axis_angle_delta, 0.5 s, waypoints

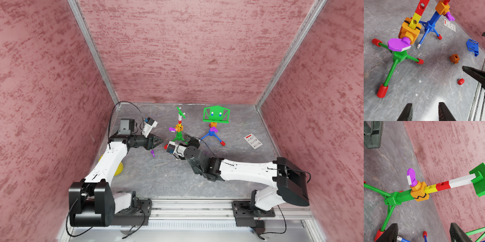R 274 50 224, 90 35 -28, 40 -35 85, 60. L 286 175 201, 35 -79 -50, -67 -58 45, 30. Camera -120 75 863, 63 -2 -78, 0 -100 3

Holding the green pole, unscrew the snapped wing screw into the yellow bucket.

right position: 0.7 -0.6 9.6; rotation: -0.70 -0.65 0.30 25.4; gripper: 6.1
left position: 1.9 0.6 0.7; rotation: 0.30 -0.94 -0.17 29.6; gripper: 3.1
